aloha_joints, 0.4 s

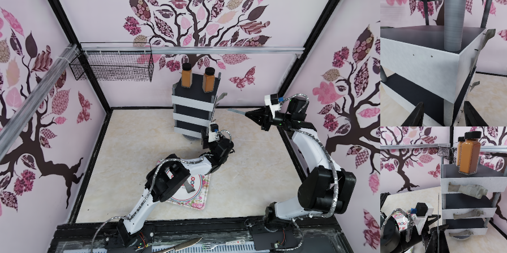R joints -14 86 72 -14 -82 -26, 366 -225 334, 35 94 -7, 94 -35 -2, 2. L joints -59 130 87 29 -67 -14, 423 -72 161, 98 17 -8, 17 -99 -1, 50. Camera -112 80 870, 62 -7 -78, -9 -100 2
[-1.025, 2.273, 1.512, 0.506, -1.165, -0.239, 0.53, -0.245, 1.494, 1.254, -0.242, -1.438, -0.448, 0.02]

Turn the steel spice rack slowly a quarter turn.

[-1.007, 2.315, 1.545, 0.528, -1.148, -0.216, 0.54, -0.245, 1.494, 1.254, -0.241, -1.438, -0.448, 0.00]
